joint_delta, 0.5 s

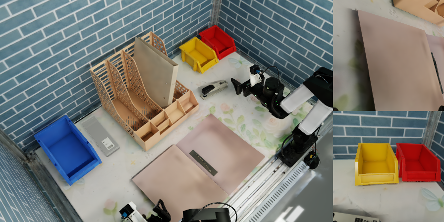R joints -1 89 13 70 11 -4, 369 -336 138, 97 -19 -12, -18 -98 10, 88. L joints 55 79 32 -58 56 58, 193 335 91, 60 -60 -53, -16 -74 65, 88. Camera -40 461 1124, 42 -36 -84, -66 -75 -1

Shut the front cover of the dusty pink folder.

L500527447530556494500
